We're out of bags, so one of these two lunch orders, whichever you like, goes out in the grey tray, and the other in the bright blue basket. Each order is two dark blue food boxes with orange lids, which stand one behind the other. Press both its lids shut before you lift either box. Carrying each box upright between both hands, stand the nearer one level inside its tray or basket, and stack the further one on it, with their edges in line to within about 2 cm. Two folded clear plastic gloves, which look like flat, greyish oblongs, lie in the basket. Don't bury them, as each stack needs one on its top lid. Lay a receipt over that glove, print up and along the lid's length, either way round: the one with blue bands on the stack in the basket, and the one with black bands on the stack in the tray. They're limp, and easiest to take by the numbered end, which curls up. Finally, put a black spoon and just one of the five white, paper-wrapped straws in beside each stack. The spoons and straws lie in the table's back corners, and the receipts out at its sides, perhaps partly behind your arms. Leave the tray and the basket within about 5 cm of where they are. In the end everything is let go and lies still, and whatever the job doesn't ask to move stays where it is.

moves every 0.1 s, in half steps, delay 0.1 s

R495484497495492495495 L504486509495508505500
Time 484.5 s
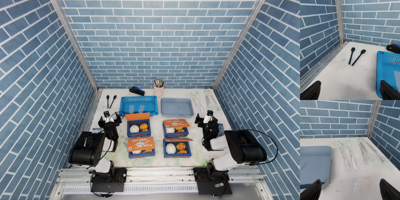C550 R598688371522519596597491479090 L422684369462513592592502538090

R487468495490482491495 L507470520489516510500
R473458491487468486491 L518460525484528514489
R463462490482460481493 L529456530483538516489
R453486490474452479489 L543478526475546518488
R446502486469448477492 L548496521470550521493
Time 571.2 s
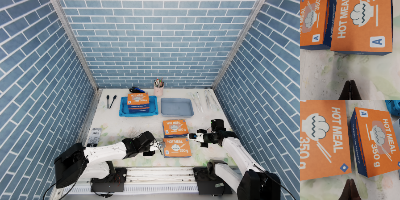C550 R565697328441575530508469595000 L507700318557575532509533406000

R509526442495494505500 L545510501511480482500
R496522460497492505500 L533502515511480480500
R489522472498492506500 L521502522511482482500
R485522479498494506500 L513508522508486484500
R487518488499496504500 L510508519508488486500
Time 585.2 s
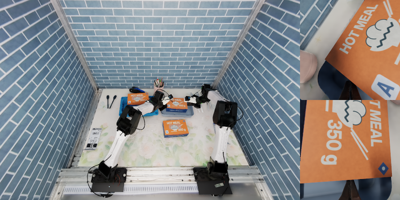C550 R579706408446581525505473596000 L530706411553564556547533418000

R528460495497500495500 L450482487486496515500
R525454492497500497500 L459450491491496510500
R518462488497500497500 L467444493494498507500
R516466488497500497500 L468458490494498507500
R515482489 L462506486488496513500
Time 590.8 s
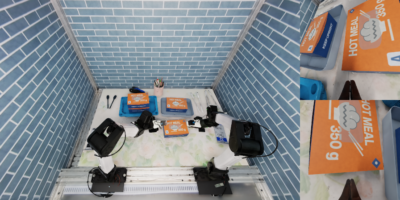C550 R569705355437575520495470595000 L516700359572555541512549414000

R494524507495502503500 L506526479505508495500
R495516505493502502500 L505532483502508499500
R494516500491502504500 L501532482500506500500
R494516498491502504500 L501528482
R494516498491502504500 L501526480
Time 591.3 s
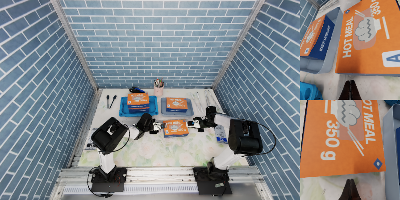C550 R569707356437575522495468595000 L518704358574552542511552415000

R496512499493502502500 L499528479
R498504501 L497530479
L495526480
L494520482
L492516481
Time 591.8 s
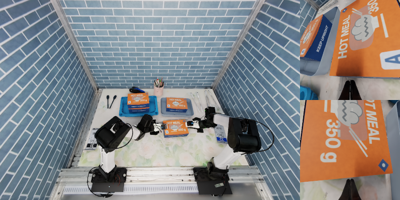C550 R568709356437575520497472596000 L519706358575551542511553416000

L492516481
L493516480
L491518479497504503500
L492514481
L497508489
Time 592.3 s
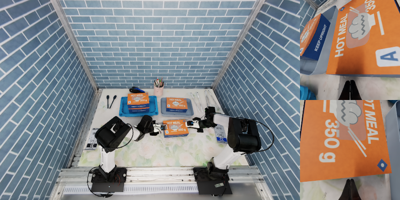C550 R568709356436575520497472596000 L518708357575552541510552415000

L502500494
L503498497
hold
hold
hold
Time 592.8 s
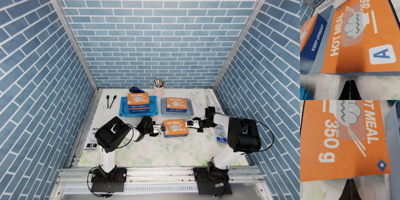C550 R568709356436575520497472596000 L518709356575552540509552415000

hold
R495500497500498500500 L506498493500502500500
R489500495500496500500 L514498485500504500500
R486502492500494500500 L518498480500506500500
R486502492500494500500 L518498480500506500500
R489500493 L512498487
R491500494500496500500 L508498492500502500500
R489498493499496502500 L511490497501502496500
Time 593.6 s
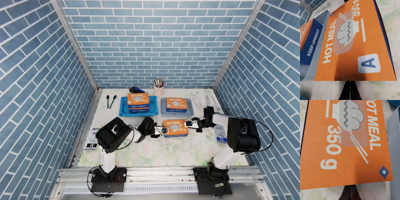C550 R566709356436575518494472596000 L521709352577553537506552415000

R487496495499496504500 L514482502503504495500
R486492492498496506500 L516476500504504493500
R486488492498496506500 L518470501504504493500
R486486492498496506500 L516468500504504493500
R486482492498496506500 L516464500504504493500
R486482492500496506500 L516464500504504493500
R487482495500496506500 L516464500504504493500
R487484495500496506500 L516464500506504493500
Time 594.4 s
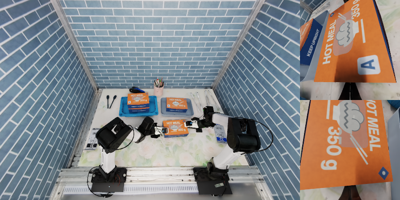C550 R565708355436575517494473596000 L521709352577553537506552415000

R487484495500496506500 L516464500506504493500
R487486495502496507500 L518464503506504493500
R487486495502496507500 L517466505506504491500
R488486497503498505500 L516470508506502491500
R488486497503498505500 L516472508506502491500
